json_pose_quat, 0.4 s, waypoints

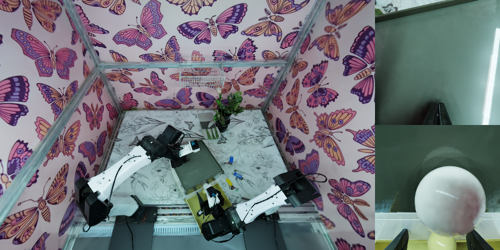R 76 -33 112, 85 42 -32, 44 -90 1, 66. L 193 50 223, 13 -57 -81, -98 -22 0, 0. Camera -153 47 902, 64 0 -77, -1 -100 -1
{"right": {"position": [0.076, -0.033, 0.112], "rotation": [0.128, -0.792, -0.188, -0.567], "gripper": 0.066}, "left": {"position": [0.193, 0.050, 0.223], "rotation": [0.192, 0.742, -0.595, 0.241], "gripper": 0.000}}

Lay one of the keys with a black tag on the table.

{"right": {"position": [0.044, -0.057, 0.102], "rotation": [0.033, -0.786, -0.349, -0.510], "gripper": 0.068}, "left": {"position": [0.194, 0.050, 0.219], "rotation": [0.189, 0.743, -0.598, 0.234]}}
